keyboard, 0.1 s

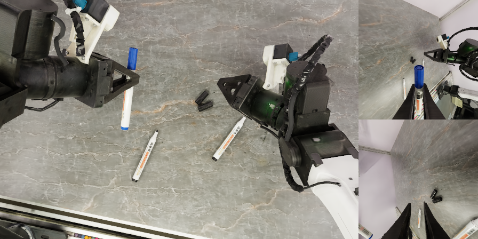R 103 635 150, -61 61 51, 61 77 -20, 24. L -78 511 135, 70 69 18, 70 -60 -39, 13. Camera 748, 1 99 13, 100 -1 0

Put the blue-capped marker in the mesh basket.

R> a2 w2 l1 x1 L> a6 r5 w2 i1 q1 x13
